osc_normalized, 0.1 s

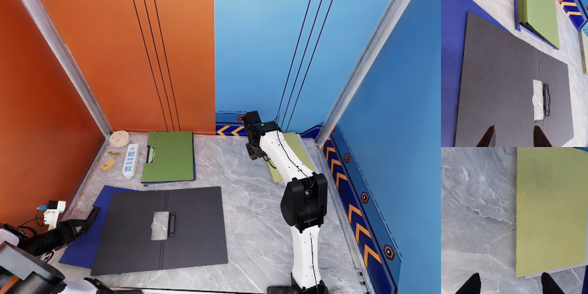R 493 -238 160, 40 -30 -87, 12 -92 37, 53. L 211 399 127, 64 -52 -57, 4 -71 70, 33. Camera -56 -40 835, 65 -2 -76, -2 -100 1

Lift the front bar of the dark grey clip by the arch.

[0.029, -0.007, -0.027, -0.073, -0.001, 0.001, -0.10, 0.006, -0.065, 0.013, 0.050, 0.037, -0.015, 0.54]
